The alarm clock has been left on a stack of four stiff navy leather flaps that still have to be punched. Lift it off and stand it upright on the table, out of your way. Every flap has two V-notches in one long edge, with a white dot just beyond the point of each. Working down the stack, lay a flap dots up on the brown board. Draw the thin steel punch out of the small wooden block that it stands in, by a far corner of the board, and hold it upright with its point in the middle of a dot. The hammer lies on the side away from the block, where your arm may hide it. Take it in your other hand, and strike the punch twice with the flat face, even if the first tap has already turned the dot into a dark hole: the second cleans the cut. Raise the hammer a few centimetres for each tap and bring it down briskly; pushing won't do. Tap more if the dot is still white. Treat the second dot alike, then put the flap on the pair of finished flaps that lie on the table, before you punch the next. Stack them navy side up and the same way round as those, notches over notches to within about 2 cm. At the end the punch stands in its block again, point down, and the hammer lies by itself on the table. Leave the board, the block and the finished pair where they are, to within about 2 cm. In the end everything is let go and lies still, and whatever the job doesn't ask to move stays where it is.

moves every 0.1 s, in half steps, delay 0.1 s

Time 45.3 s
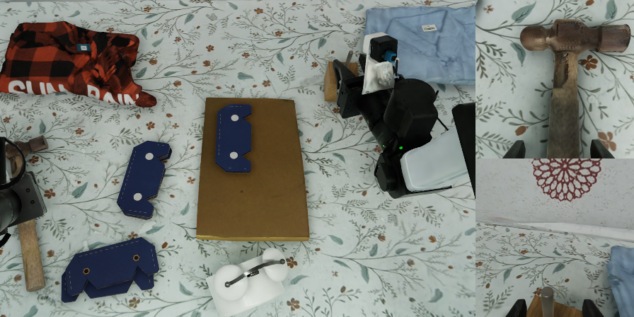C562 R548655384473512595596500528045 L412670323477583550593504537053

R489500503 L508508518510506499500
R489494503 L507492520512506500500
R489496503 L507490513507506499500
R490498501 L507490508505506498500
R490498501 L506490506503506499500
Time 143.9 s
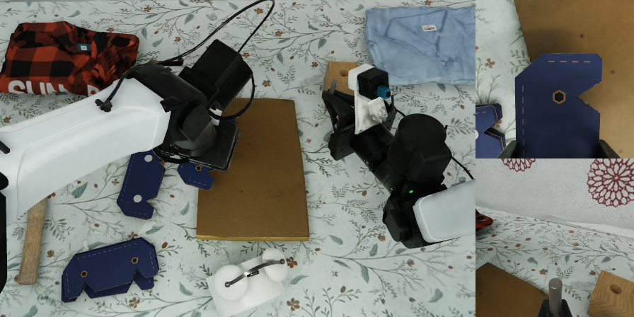C562 R535645359453512587588500547006 L486658337508595531594503465060

L438476397510596490490
L436478393510596490490
L433480390510596490490
L430484383508598490490
L425490376505598496490
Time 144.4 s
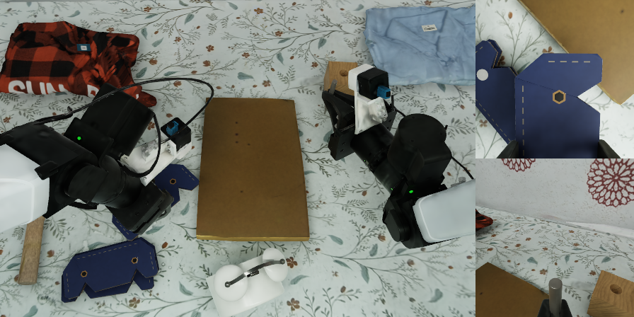C562 R535645359453512587588500547006 L467656315524594524565503424060

L427496384502584497490
L432500396500568496490
L462520428498548495490
L489538455495534493490
L508548473493526492490
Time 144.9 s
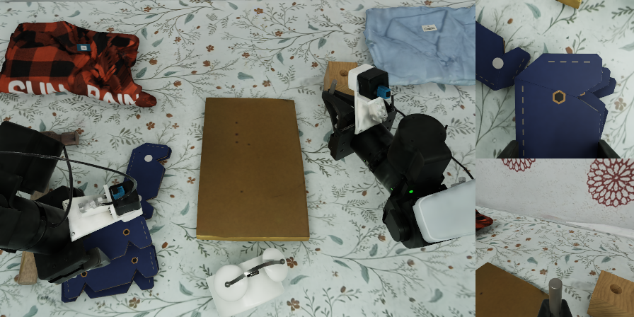C562 R535645359453512587588500547006 L451657299530594516535505406060

L513548484496518491490
L514534492499512490490
L515524494501508489490
L515510497501506489490
L515504497500506488490
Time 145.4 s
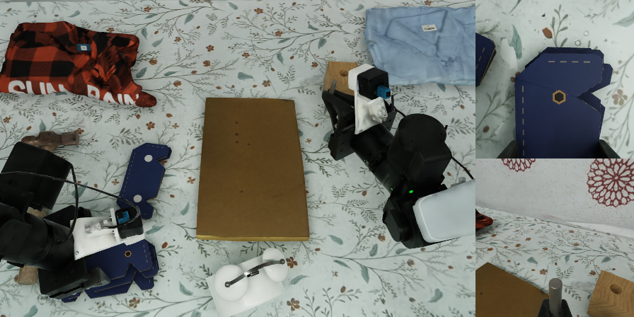C562 R535645359453512587588500547006 L450665295530595511528502404060

L514500496499506490490
L515500494499506490490
L513498493499506490490
L513498493499506490490
L510500494498504492490
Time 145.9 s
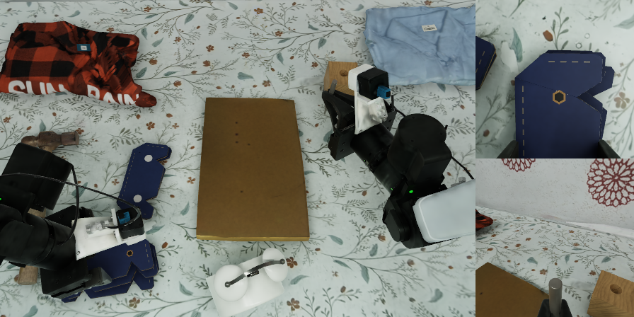C562 R535645359453512587588500547006 L451666296532594511527502404060

L507500495498504495490
L505500496
hold
hold
hold
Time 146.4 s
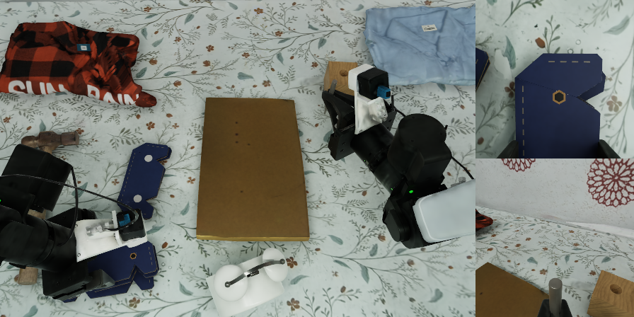C562 R535645359453512587588500547006 L452666295535593509525500403060

hold
L499504502
L500508504503498499490
L498514503
L497518501500498500490
L499512502499500502518
L501508503500500500518
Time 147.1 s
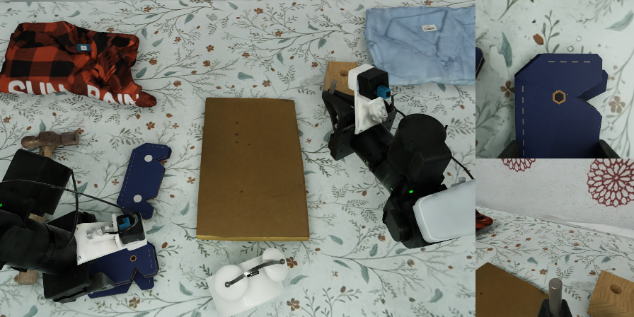C562 R535645359453512587588500547006 L452668295535593510526500403061

L499506502500500500515
hold
L500486504503500499500
L501468510507500499500
L503448511507498499500
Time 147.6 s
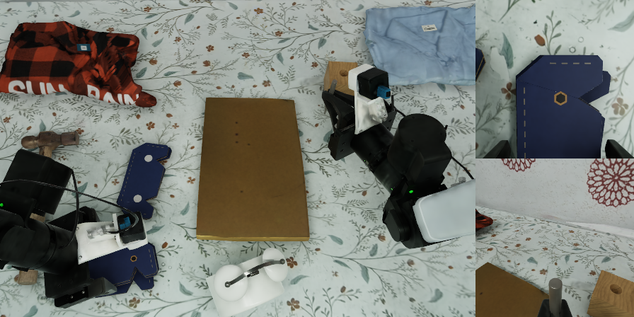C562 R535645359453512587588500547006 L452668295535593510526500403077

L504428514510498499500
L503440531502474501500
L502460542492448502500
L505482565488422500505
L508490585493406501505
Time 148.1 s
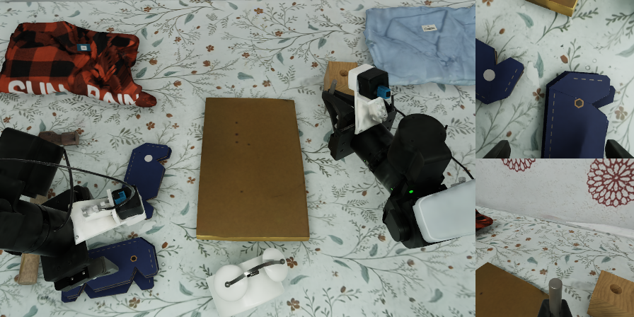C562 R535645359453512587588500547006 L453659301536592517537503407078

L511492600499400502505
L512486610503398502500
L511484612506398501505
L509484611508396502500
L513484608509404500500
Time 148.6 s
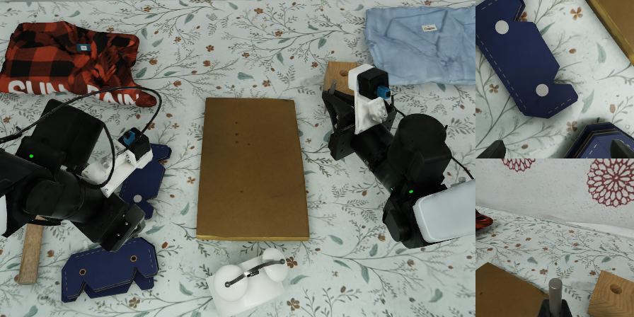C562 R535645359453512587588500547006 L457660315522594526579498439085

L517484606509410500500
L516492591511428501500
L514500577511442501500
L505520549510462503500
L498532533510474503500
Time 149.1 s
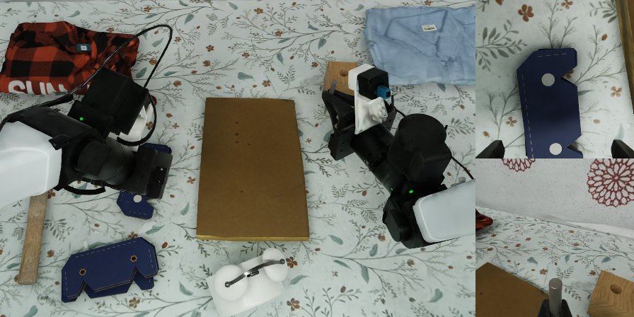C562 R535645359453512587588500547006 L462662330510594532597498476086

L494540519509484505500
L491546511506488506500
L491540509503490506500
L491530509505492507500
L492514510505492507500
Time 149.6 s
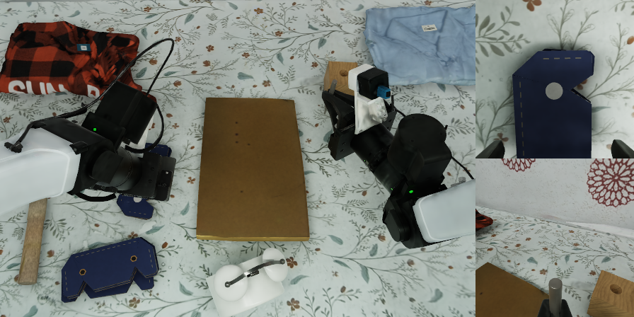C562 R535645359453512587588500547006 L462670331508594532598498482086

L492508510505494507500
L492504510505494507500
L492504510505494507500
L492502510505494507500
L492504510505494507500
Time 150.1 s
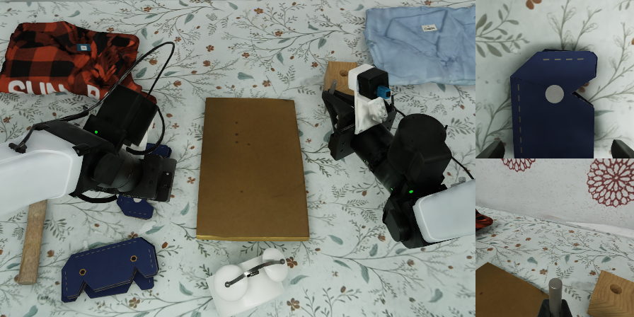C562 R535645359453512587588500547006 L462671331507594533598498483086

L494502506503494506500
L497500505503496504500
L498498503
L500498504
hold
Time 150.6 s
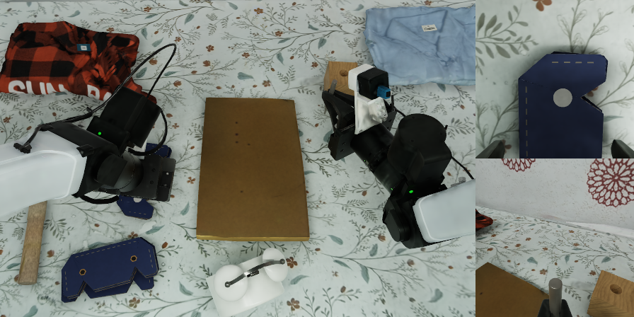C562 R535645359453512587588500547006 L461671332504594534599502485086

hold
L502496501
L502496501
L503496502
L502496501
L502496501
L502496501
L502496501
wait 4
L500500500500500500460
L500500500500500500460
L500500500500500500472
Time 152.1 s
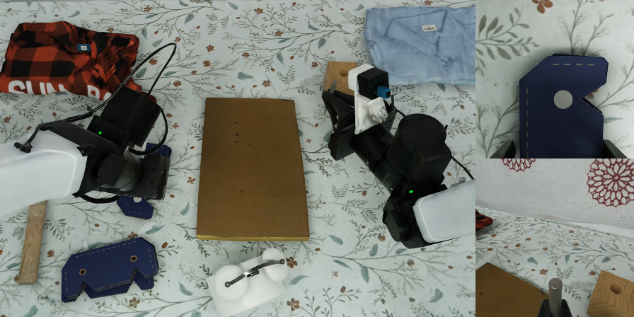C562 R535645359453512587588500547006 L461671332504594535599502485065

L498502499500500500480
L498502499500500500480
L498502499500500500480
L502480505504500497490
L504458509508500498490
L502440505505500498490
L500424500
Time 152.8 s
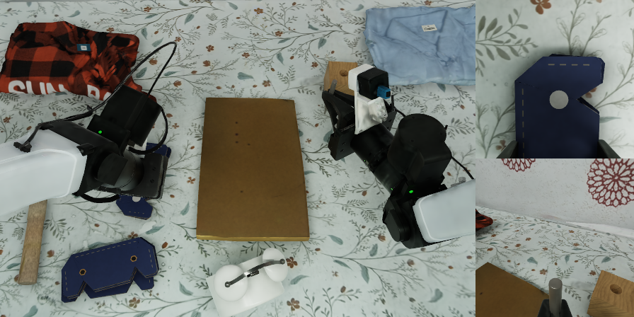C562 R535645359453512587588500547006 L461670332504594535599501485061

L524438511500494500490
L548462517495486504490
L584484533493482505490
L605506538492478507490
L608512537491478509490
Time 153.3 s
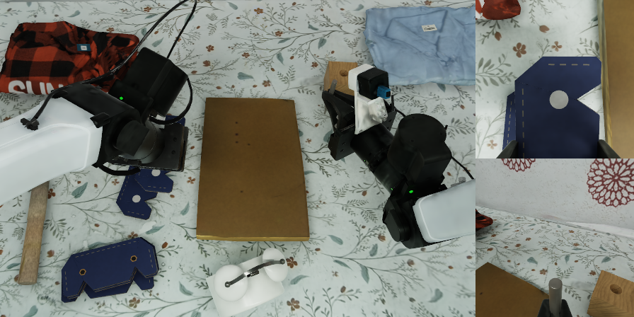C562 R535645359453512587588500547006 L473659339505593537599499488061

L607508539491478509490
L606502548497480505490
L605502554501484503490
L561528530499488506490
L520552509495490509490
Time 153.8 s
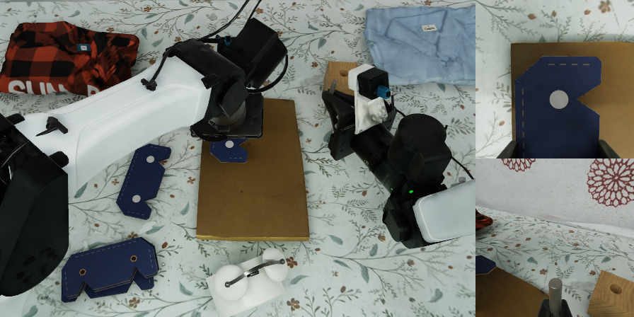C562 R535645359453512587588500547006 L500657351505592538600497495061

L485568489493492512490
L480570491494494510490
L482564492497494510490
L486556497498496508490
L490540501501496507490
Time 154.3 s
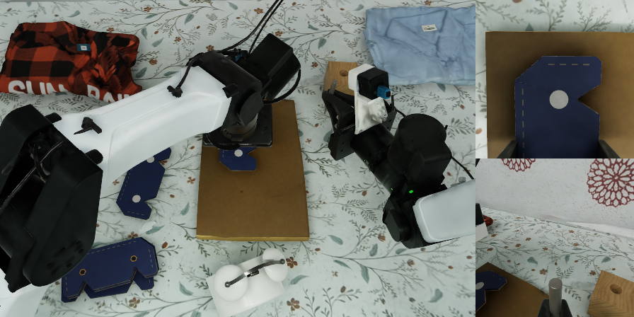C562 R535645359453512587588500547006 L501665350501594535600499497061

L491530504501496507490
L491524504501496507490
L489524503499498506490
L492522502500498504520
L492520502500498504520
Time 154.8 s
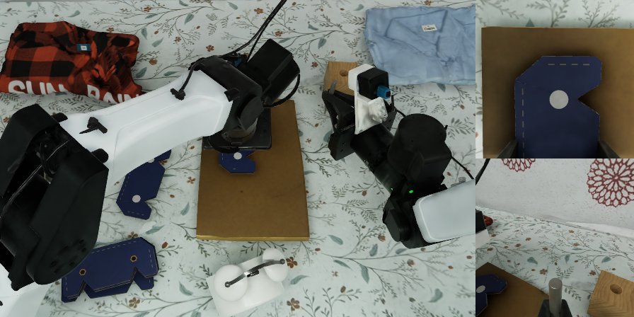C562 R535645359453512587588500547006 L501667350501594535600500498062

L493520501500498504517
L492520498
L497494498501498503500
L502466501503500499500
L498438495
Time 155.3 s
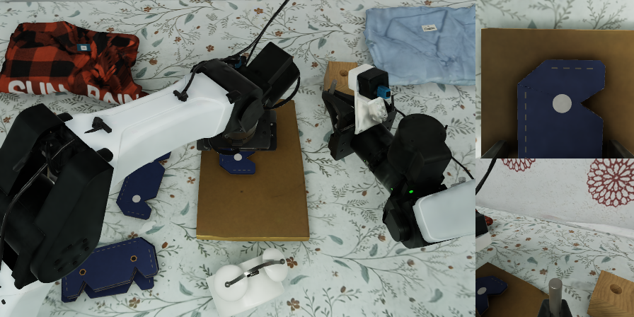C562 R535645359453512587588500547006 L501669351499593536600502499079

L494412490
L493388492505500496500
L494366494507500492500
L451376489510504490500
L405398481512506491500
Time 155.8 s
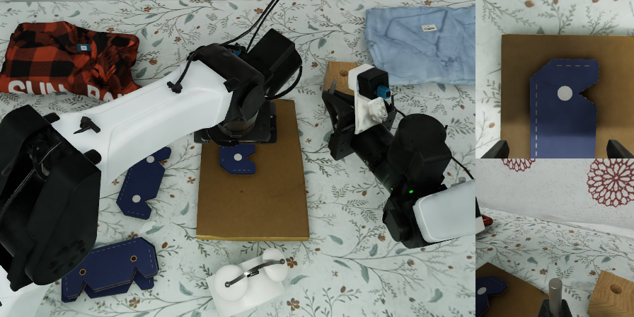C562 R535645359453512587588500547006 L500661350498593536600502499079

L359428470512506495500
L344444480515506494500
L353456484523506492493
L363462483530508491493
L367466481534510492489
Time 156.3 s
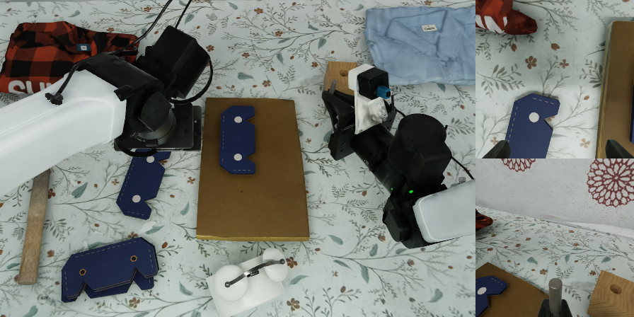C562 R535645359453512587588500547006 L468655342495592538600505503075

L368468482536510493492
L367470483538512494489
L369474484537514495492
L369476484537510495490
L370476487539504496493
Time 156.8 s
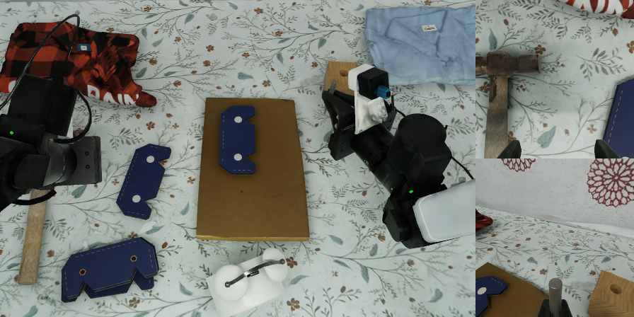C562 R535645359453512587588500547006 L435657332493586550600504508058

L416498499530506496495
L460518510522512498500
L502528522515516497500
L512530523515516497500
L512530520514512496500
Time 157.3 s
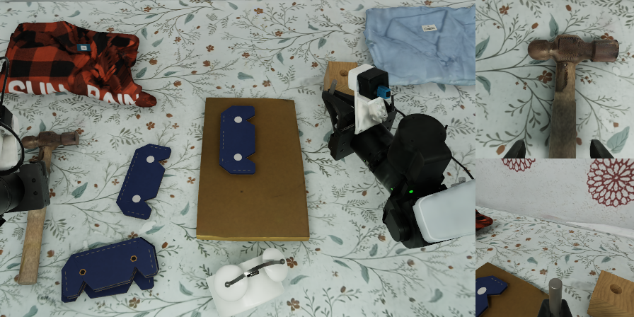C562 R535645359453512587588500547006 L418665328491583555599504511053

L509530517511510497500
L509522517509508496500
L508514514509508496500
L509498517511508497500
L508492514511508497500
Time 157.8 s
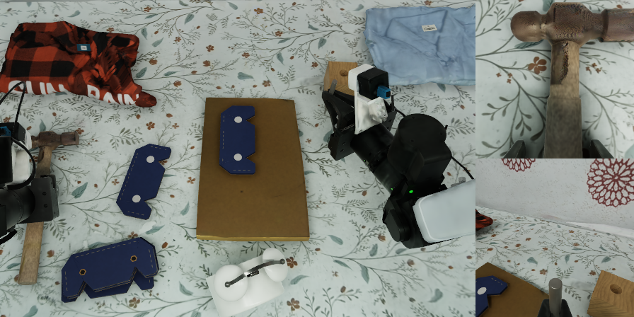C562 R535645359453512587588500547006 L419673327492583555599503510053

L509492509506506497500
L508492507506506497500
L508492507505506496500
L508492507505506496500
L508492507504506497500
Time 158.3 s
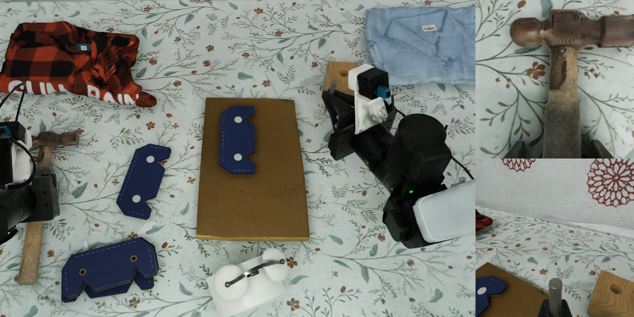C562 R535645359453512587588500547006 L419673328492582556600503509053

L506492506504504497500
L504492505
L502494505
L500494504
L498494503
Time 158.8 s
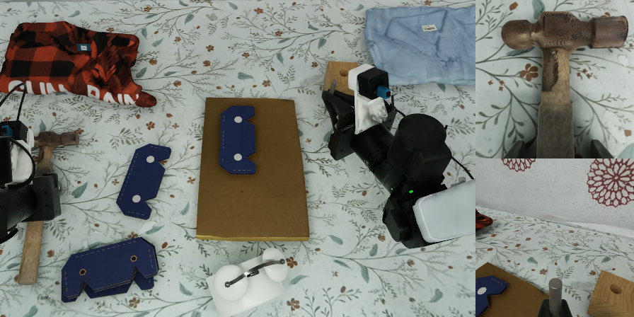C562 R535645359453512587588500547006 L420673328495582557600501507053

L499494502
L497496501
L499496502
L499496502
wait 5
L500500500502500501474
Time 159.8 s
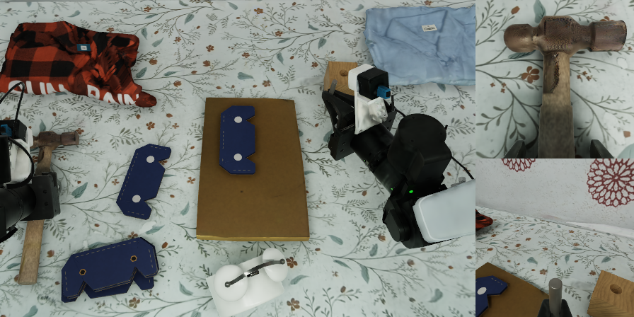C562 R535645359453512587588500547006 L420672329495581558600501507053

L499502502502500501474
L500506500502500501460
L501510498500500500472
L502510497498502499478
L502510497498502499478
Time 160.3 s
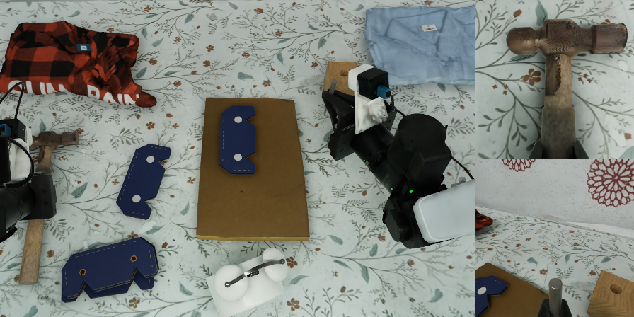C562 R535645359453512587588500547006 L419672329494581558600502507023

L502510497498502499478
L502510497
L503490504502502501490
L502470508504500500490
L505450503
L507432499500500500490
L510390515515508511490
L516352537531516522490
L529314551551532540490
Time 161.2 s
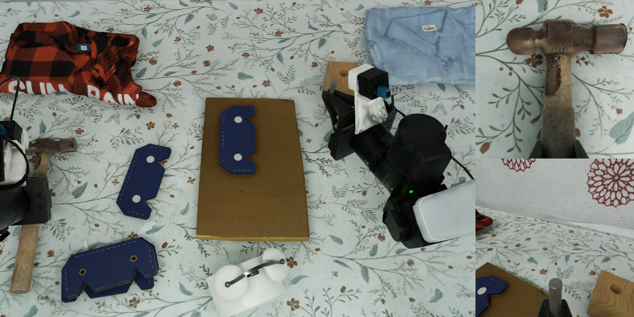C562 R535645359453512587588500547006 L420667324494584554600503505023

L534290553565544552490
L541298550571548558490
L544312545573548559490
R491500495 L549328548577546559490
R482500492500498500494 L556330556588546556490
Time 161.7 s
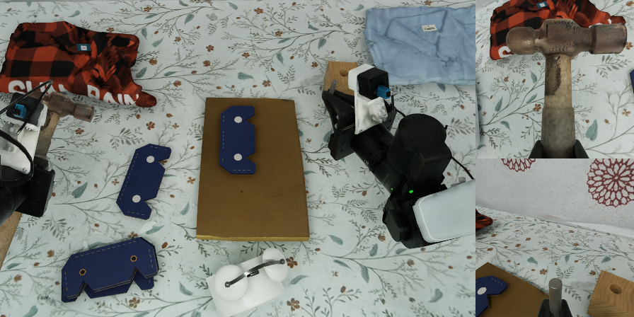C562 R535645359453512587588500547006 L429642327495565576592534478023

R458502481500492500494 L561348559592546553490
R436504471500488500494 L566362558592546553490
R411504462502482501494 L573362550592548549490
R400504458502480501494 L579354544596552546490
R394502457502478501494 L583350537596556542490
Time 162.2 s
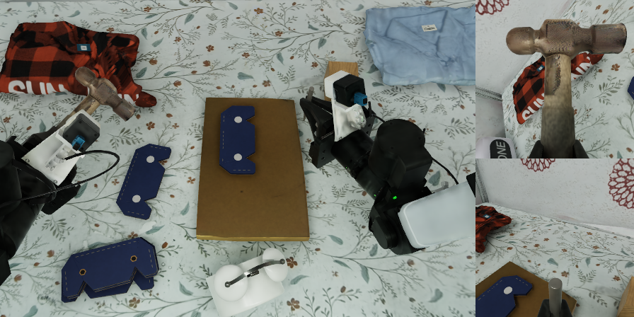C562 R524645354446512583584500555006 L439636332507540592561571465023

R392502460501480503494 L591346530597560540490
R394502464503480504494 L595346523598562538490
R397506463501480503494 L596350517598564538490
R431524471501486503494 L592348515596564537490
R463536480501494503494 L589348513594562536490
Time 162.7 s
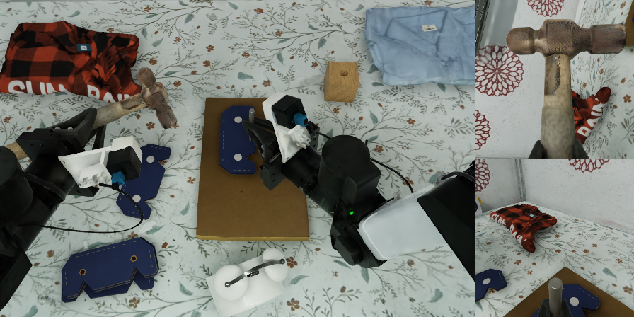C562 R502646345432512572573499569006 L453631337535518592522594473023

R492540493499500502494 L574350516587554528490
R501534498497502501494 L563348519583546523490
R499514497 L548360513571536512490
R499504497 L534382505559526505490
R499504497 L522400501547518499490
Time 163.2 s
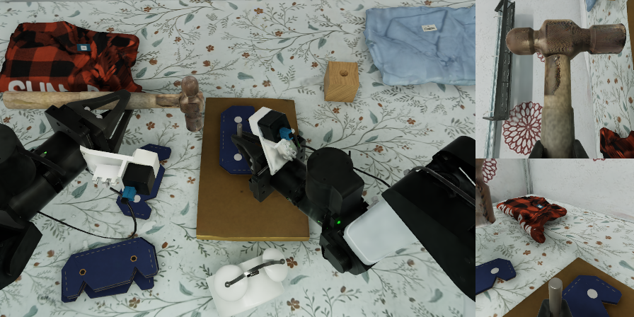C562 R499653343431513571571500570006 L463625341559506581497600495023

R499506497 L515410502538512494490
R499506497 L509408505535506490490
R499508497 L506406506535504487490
R499506497 L505406507533504486490
R499504497 L505408507530504487490
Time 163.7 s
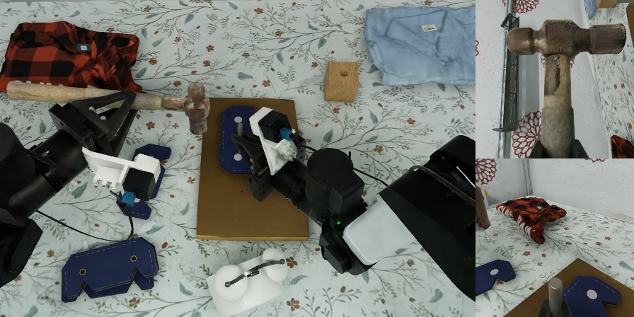C562 R499653343431513571572500570006 L465624340563504578493600500023

L504416505528502486490
L503432502525502489490
R501504498 L501454498517500491490
R501504498 L501470498510500494490
L500482500506500497490
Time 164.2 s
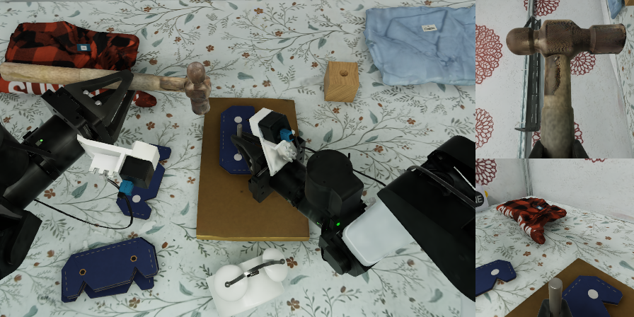C562 R499653343431512571572500570006 L466615341564493577498599512023

L498490499
hold
hold
hold
hold
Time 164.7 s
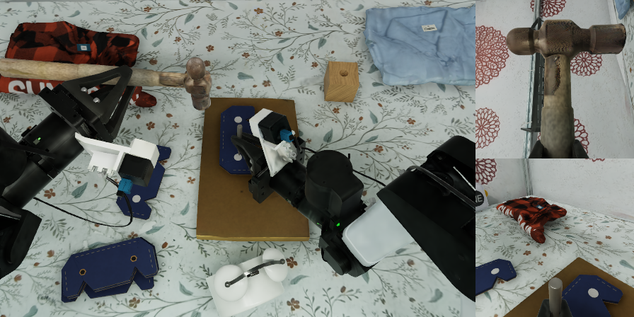C562 R499653343431513571572500570006 L466613341564490576499599514023

hold
L503502502500498500490
L509500505503496499490
L525496509508494498490
L537494516513490498490
L557504516514494499490
L563508514514496499490
L549528511511496501490
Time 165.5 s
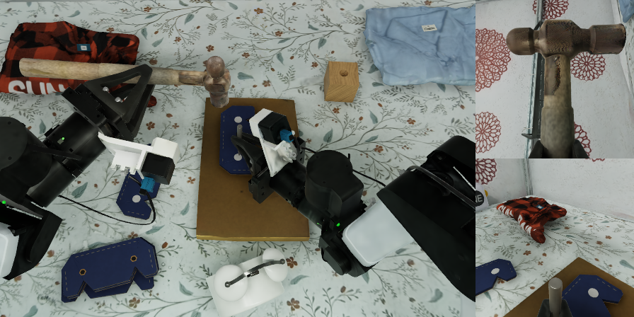C562 R499653343431513571572500570006 L473614342564487575500599517023

L535544508505494503490
L518538505503494504490
L511530504503494504490
L504512500505494503490
L501504498506496501490
